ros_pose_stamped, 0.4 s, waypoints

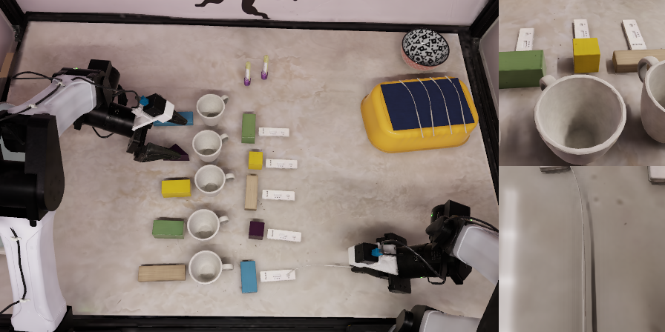R 139 -239 18, 6 69 -72, 100 -8 0, 1. L 397 118 73, -12 -90 -42, -99 14 0, 71. Camera -5 3 852, 40 -4 -92, -2 -100 3
right_pose: {position: {x: 0.1393, y: -0.2392, z: 0.0177}, orientation: {x: -0.680, y: -0.631, z: -0.276, w: 0.253}}
right_gripper: {position: 0.0009}
left_pose: {position: {x: 0.3974, y: 0.1185, z: 0.0728}, orientation: {x: 0.555, y: -0.635, z: 0.353, w: 0.406}}
left_gripper: {position: 0.0708}

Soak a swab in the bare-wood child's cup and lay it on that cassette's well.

right_pose: {position: {x: 0.1383, y: -0.2400, z: 0.0155}, orientation: {x: -0.681, y: -0.632, z: -0.271, w: 0.252}}
right_gripper: {position: 0.0000}
left_pose: {position: {x: 0.3973, y: 0.1185, z: 0.0727}, orientation: {x: 0.555, y: -0.635, z: 0.352, w: 0.406}}
left_gripper: {position: 0.0713}
